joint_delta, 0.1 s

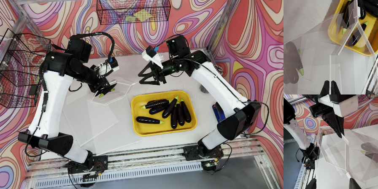R joints 25 91 95 -51 -65 -27, 264 -13 352, -12 95 -30, 96 3 -28, 44. L joints -21 92 116 -93 20 41, 274 142 314, 19 -43 -88, -91 -42 1, 1. Camera -114 14 865, 50 -3 -86, -10 -99 -3

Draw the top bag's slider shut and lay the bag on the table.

R478540513452445286501 L500500500500500500499
